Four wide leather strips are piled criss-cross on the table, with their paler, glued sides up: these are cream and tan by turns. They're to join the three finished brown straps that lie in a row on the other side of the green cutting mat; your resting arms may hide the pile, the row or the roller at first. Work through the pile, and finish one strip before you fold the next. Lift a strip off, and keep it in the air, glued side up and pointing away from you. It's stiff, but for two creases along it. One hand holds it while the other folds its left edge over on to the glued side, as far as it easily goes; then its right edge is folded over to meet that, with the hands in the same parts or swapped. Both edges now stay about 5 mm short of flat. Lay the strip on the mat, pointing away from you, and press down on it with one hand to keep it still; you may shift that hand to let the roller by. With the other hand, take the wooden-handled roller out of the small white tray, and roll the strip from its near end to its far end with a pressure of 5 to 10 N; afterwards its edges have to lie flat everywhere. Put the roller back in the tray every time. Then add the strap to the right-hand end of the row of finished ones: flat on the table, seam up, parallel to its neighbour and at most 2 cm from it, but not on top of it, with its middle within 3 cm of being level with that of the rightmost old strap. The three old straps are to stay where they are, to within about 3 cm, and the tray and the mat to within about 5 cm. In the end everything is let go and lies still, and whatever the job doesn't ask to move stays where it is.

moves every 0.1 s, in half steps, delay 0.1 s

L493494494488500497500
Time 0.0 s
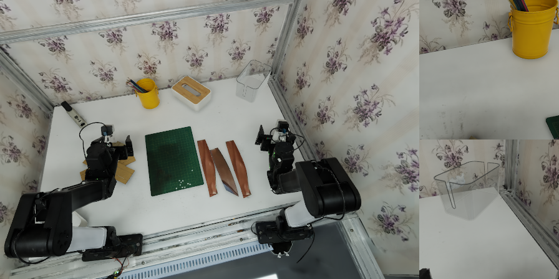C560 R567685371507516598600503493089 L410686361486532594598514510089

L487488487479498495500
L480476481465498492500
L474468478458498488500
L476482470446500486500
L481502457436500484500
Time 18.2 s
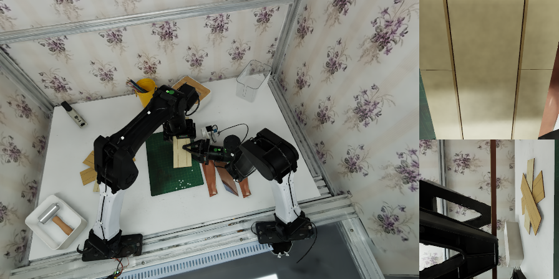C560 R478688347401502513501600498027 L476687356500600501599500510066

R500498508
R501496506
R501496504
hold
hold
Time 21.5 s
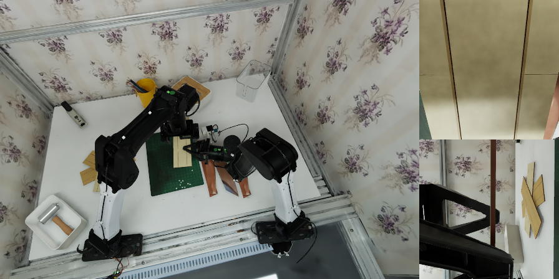C560 R478689348401501515501600498002 L476690356499600499599501510088

R502496502 L500474502514494456500
R503490505 L501464506519494441500
R505482507 L513456517526494432500
R508480510 L521458527528494430500
R511478513 L523460534530492429500
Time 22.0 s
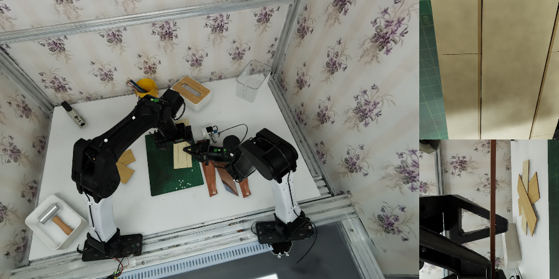C560 R479690348401503514503600497002 L472691353526596502595474517088

R515476514 L529460537531494427500
R513476513 L536454539533494425500
R514476511505498503499 L540446540534494423500
R514474511505498503499 L538440541534494423500
R514474509505496503499 L536434541536494422500
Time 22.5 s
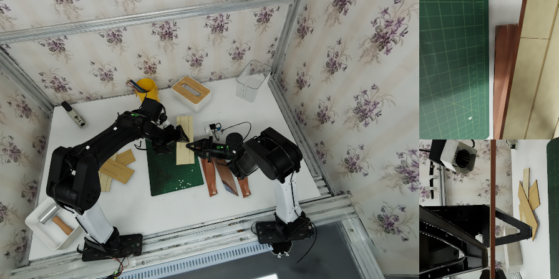C560 R482688351402503517502600496002 L474693354559579513577439520088

R514472509505496503499 L534430540536494422500
R512474509505496503499 L532426538536494422495
R510474508503496503499 L530420540538494422495
R508476508503496503499 L527416537540494423493
R508474508505496503499 L521414535542494423493
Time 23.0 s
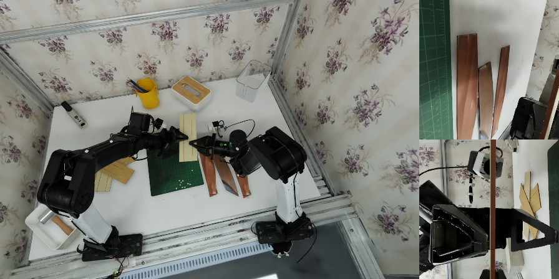C560 R484686353402503517502600496002 L476693357583549527545413521082

R505476505505496503499 L516418530541494425493
R503476505505496503499 L511428525539496427493
R500478502505496503499 L506430518536498438493
R500478502505496503499 L502428511536500449493
R499478504505496503499 L499424506533500464493
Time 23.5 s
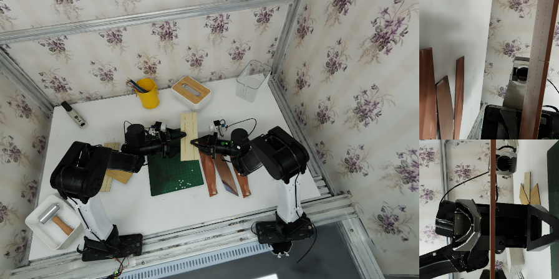C560 R485686354401503517503600496002 L478692360592516536511402515069

R499478504507496504499 L498426502530502476493
R499480504507498504499 L498436500526502485493
R498486502 L498454498521502490493
R500492500 L497468497516502493493
R500494500 L497474497513502495493
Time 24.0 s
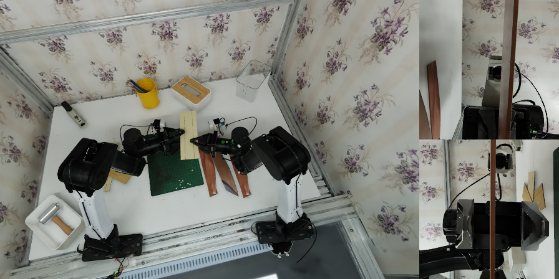C560 R485684354401502516501600498002 L479686361593504537502400507056

R500496502 L497480497511502496493
L498486498508502500493
L498492498504502499493
L500496500502500500493
L500496500502500500493
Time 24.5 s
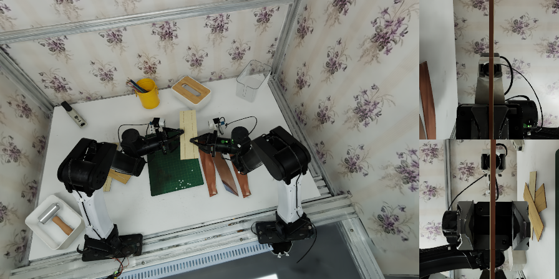C560 R485683354401501515501600499002 L478683361593501536500400502044

L500498500500500500493
L500500500500500500493
L500500502500500500493
L500498502500500500493
L500498500500500500494
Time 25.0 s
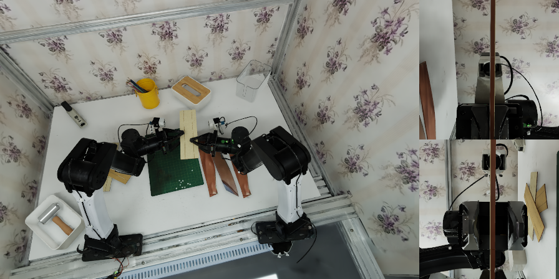C560 R485683354401501516501600499002 L478683361593501536500400502031

hold
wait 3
L496496501
L492494500
L476494499
L462494496
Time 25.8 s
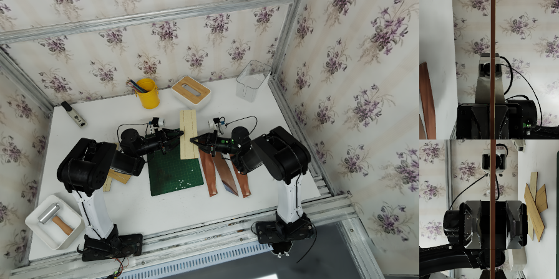C560 R485683354401501516501600499002 L477683361593501536500400502028

L461500493
L467504493
L483514492
L492524492
L499536494
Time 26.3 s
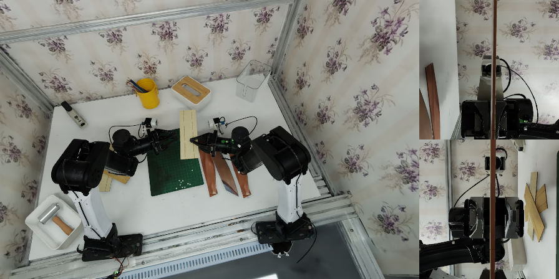C560 R485683354401501516501600499002 L470684361593500537500400501028

L503548495
L513538499
L519526498
L524510501
L530504505
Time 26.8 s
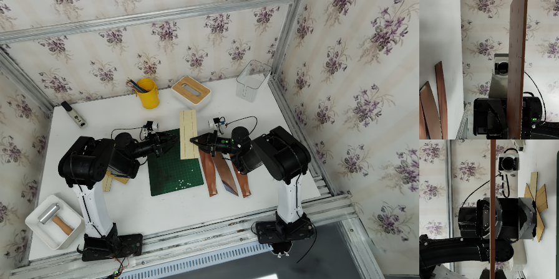C560 R485683354401501516501600499002 L471689360593501536500400502028

L527500506
L523494509
L513494513
L510496512
L506494512
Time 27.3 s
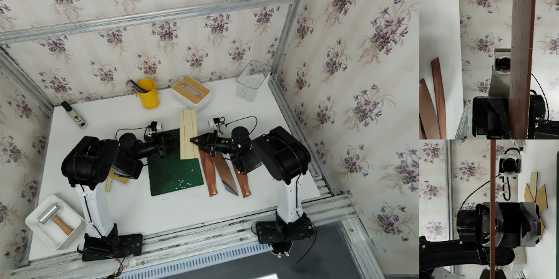C560 R485683354401501516501600499002 L475689359594501535500400503028

L506496512
L506496510
L506494510
L505496507
L503498505
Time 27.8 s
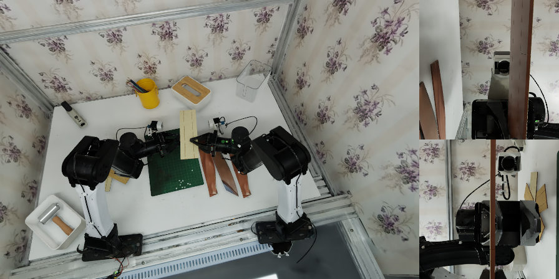C560 R485683354401501516501600499002 L475689360593501536500400502028

L502498502
hold
hold
hold
L500488500
L498480500
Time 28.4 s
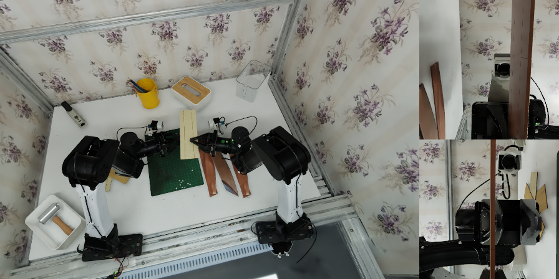C560 R485683354401501516501600499002 L475689361593501536500400503028

L500474500
L500472500
L500478500
R498504498 L502478500
R500506498 L504480501
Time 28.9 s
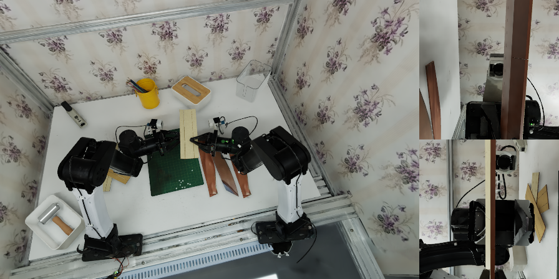C560 R485683354401500516500600500002 L475686361593502536500400504028

R500506498 L506480501
R498506498 L504482501506500499500
R498506498 L504484501506500499500
R498506498 L502484500506500499500
R498506498 L502484500506500499500
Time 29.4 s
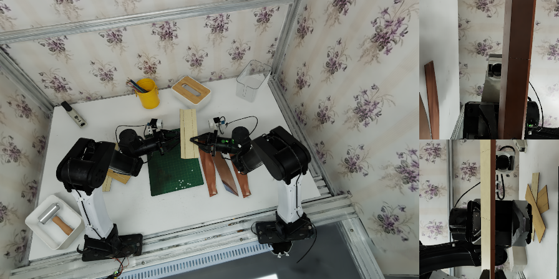C560 R485683354401500516500600500002 L476685361593502537501400505028

R500506498 L502484500506500499500
R500504498 L502486500506500499500
R500504498 L502490498506502499500
R500504498 L502494498
L502496498
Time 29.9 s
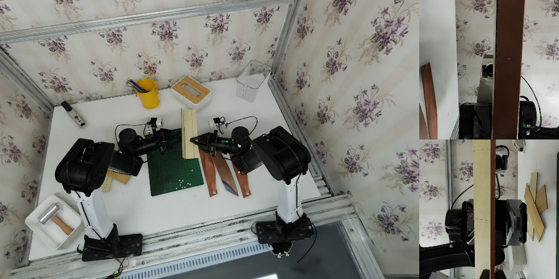C560 R485683354401501516501600499002 L476683361593501537500400503028

hold
hold
hold
L498504500
R500496500 L498506500
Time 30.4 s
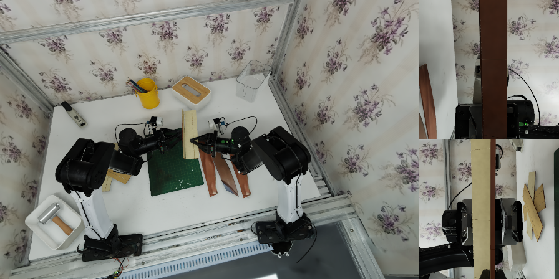C560 R485684354401502516501600498002 L476683361593500537500400501028

R500496500 L498506500
R500496500 L498506500
R500496500 L498506500
R500496500 L498506500
L498506500
L498504500
L500504500
L500504498
L500504498
L500504500
L500504500
L506506499496500501500
L510508500494500501500
L514508501493498503500
L520508502493498503500
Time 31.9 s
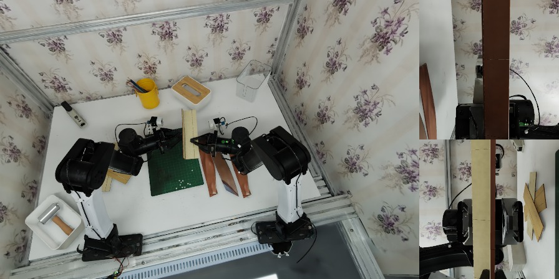C560 R485684354401501516501600499002 L476683361593501537500400501028

L524510503491498502500
R500494502 L524510503491500502500
R498494502 L522514503487500503500
R498494502 L520518502485498503500
R498494502 L518524502483498504500
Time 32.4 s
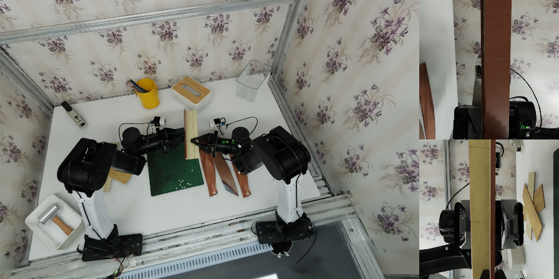C560 R486684354401502516501600498002 L480683361593502536501400504028

R498494502 L514526501483498504500
R498494502 L512526503483498504500
R498494502 L512528503481496504500
R498494502 L510526502483496504500
R498494502 L508526502483496504500
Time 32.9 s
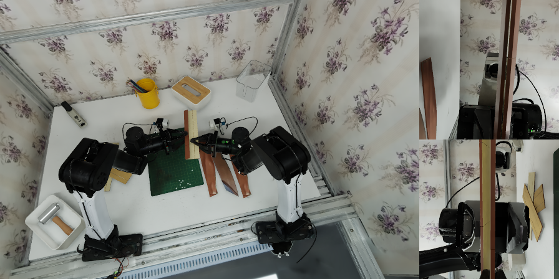C560 R486684354401502516501600498002 L481685361593505535502400509028

R498494502 L506526501483498504500
R498492502 L506524499485498505500
R498492502 L506522499485498505500
R498490500 L506520499487498503500
R498490500 L506508499496498501500
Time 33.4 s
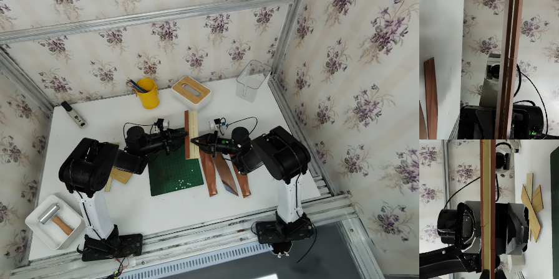C560 R486685355401502517502600497002 L482686362593507535503401511028

R498490500 L504498499502498500500
R498490500 L502488500509498498500
R498492498 L498482500513498497500
R501494496 L496482499513498497500
R501500496 L493484496511498496500
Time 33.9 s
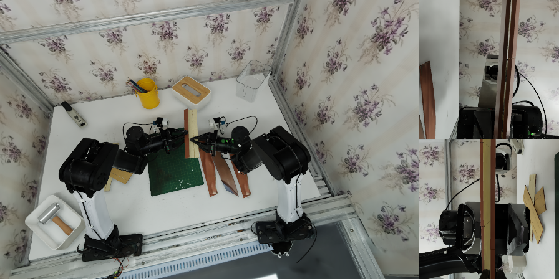C560 R485683355401500517500600500002 L481684362593504537502400506028

R501504496 L493490496509500498500
R501508496 L495494497
R500510498495500497499 L495498495
R502510498495500497499 L497498495
R502510500495500497499 L497498497
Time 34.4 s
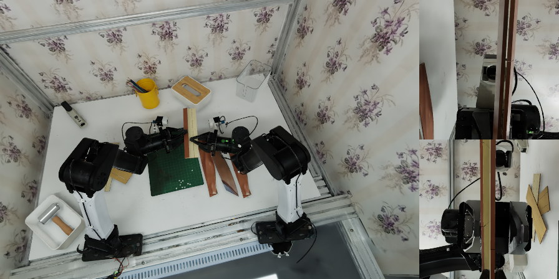C560 R485682354401500516500600501002 L482683362593502536501400504028

R502510500495500497499 L495498497
R503510503495502497499 L497500497
R503508503 L499500496
R503506503 L498500498
R502504500
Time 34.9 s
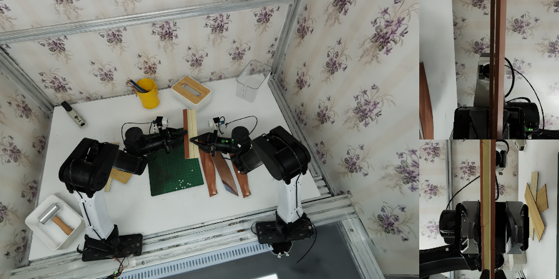C560 R485683354401501515501600499002 L481683361593502536501400503028

R502504500
hold
hold
hold
L498502502498498500472
L498502502498498500472
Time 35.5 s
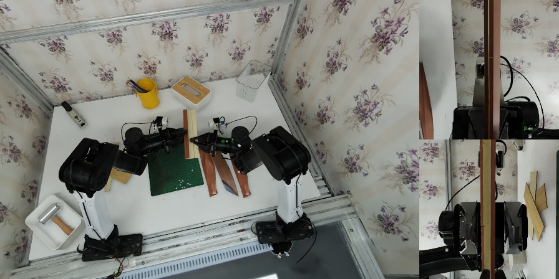C560 R485683354401501515501600499002 L481682361593501536501400502011

L500502502498498500489
hold
hold
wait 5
R500500500500500500525
R500500500500500500525
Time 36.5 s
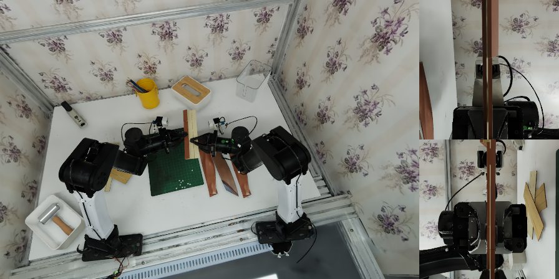C560 R485683354401501515501600499008 L481683361593501536500400502005

R500500500500500500517
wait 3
R518498504
R534496505
R548496505
R554492504
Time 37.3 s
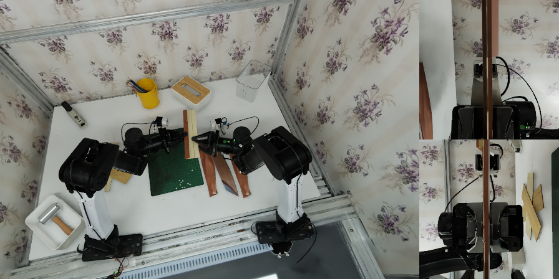C560 R489684355402502518502600497025 L481683361593501536500400503005

R544496497503494503500
R532504493503494503500
R519518490502492500500
R512532490500494500500
R504546493498494500500
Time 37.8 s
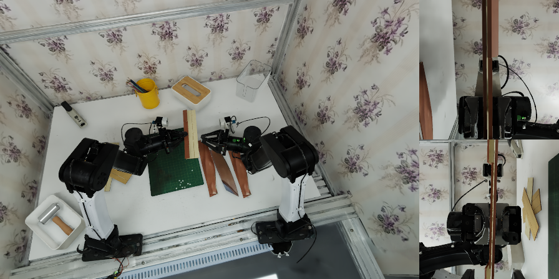C560 R496684356402500517500600500025 L481683361593501536500400503005

R499552494496496499500
R491540494
R483524494
R479510495
R472506496
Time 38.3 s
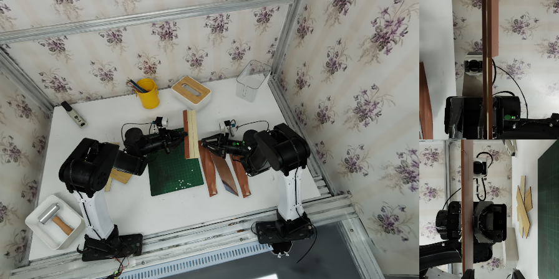C560 R495689355401501516500600500025 L481683361593501536500400503005

R473500500
R477498503
R485500505
R490502506
R492500506
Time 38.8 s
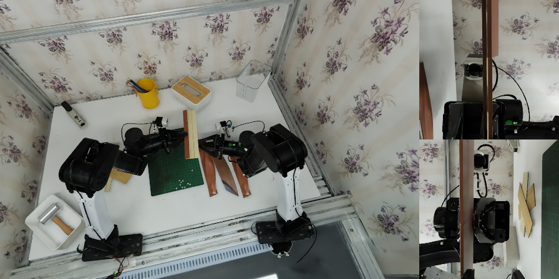C560 R492689354401500516500600500025 L481683361593501536500400503005

R493500505
R493498505
R495500503
hold
hold
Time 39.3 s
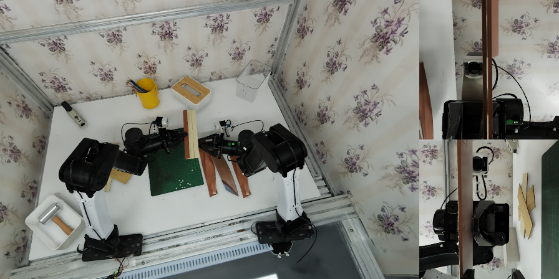C560 R491689355401501516501600499025 L481683361593501536500400503005

hold
hold
hold
R500492500
R500486500
R500478500
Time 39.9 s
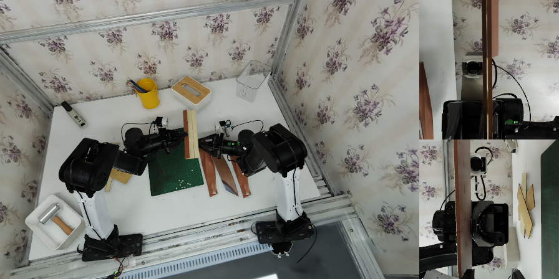C560 R491689355401501516501600498025 L481683361593501536500400503005

R498474500
R498478500
R498480500
R496480499
R494480499
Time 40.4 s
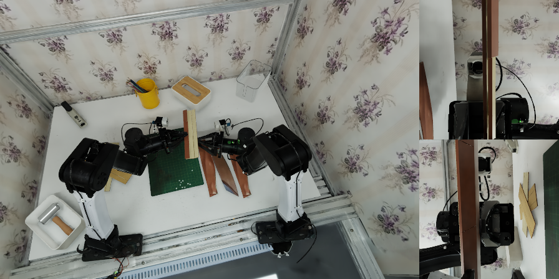C560 R491687355401502516502600496025 L481683361593501536500400503005

R494482499
R496484499506498501500
R496484499506498501500
R496484499505498503500
R496484499507498504500
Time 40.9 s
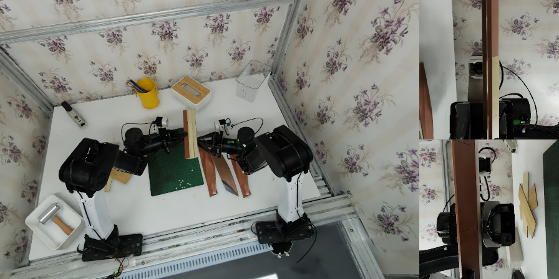C560 R491686355401503516502600495025 L481683361593501537500400503005

R498484500507498504500
R498486498507498504500
R498488498505498503500
R500488498
R500492498
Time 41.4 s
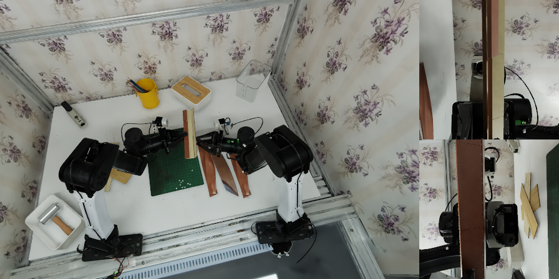C560 R491685355401501516501600498025 L481683361593501537500400503005

hold
R500504500
R500510500
R500512500
R500512500
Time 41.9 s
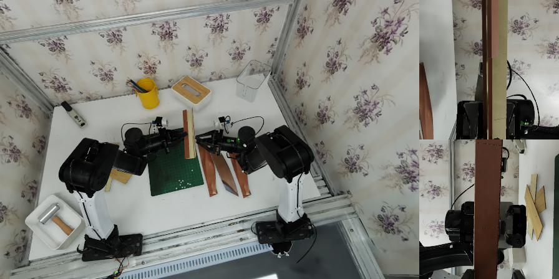C560 R490683355401500516500600500025 L481683361593501537500400503005

R500512500
R500512500
R500512500
R500510500
R500510500
R500510500
R500508500
R502506500
R502504500
R502504500
R496504501
R490504500
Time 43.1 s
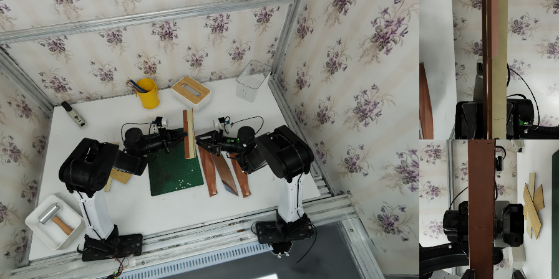C560 R490684355401501515500600499025 L481683361593501537500400503005

R484502498
R482500498500500498500
R482502500498502498500
R482504500497502497500
R482508498495502495500
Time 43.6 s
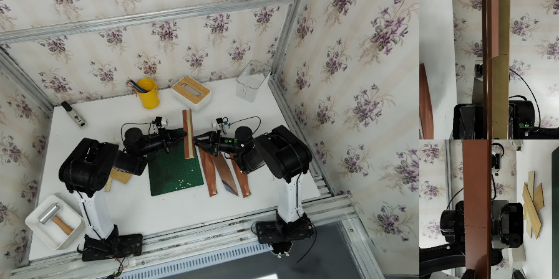C560 R488684355401501515501600497025 L481683362593502537500400503005

R482512498493500494500
R482514496491500494500 L502496498
R484518496492500492500 L502494498
R488522497490502492500 L502494498
R492524498490502492500 L502494498
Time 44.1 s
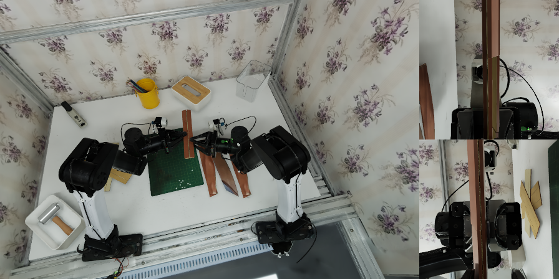C560 R485686354401504514503600493025 L480684362593502537501400504005

R496522499490502492500 L502494498
R498522500490502492500 L500494498
R498522500492502492500 L500494498
R498522498492502492500 L500494498
R500520498491502494500 L502494498
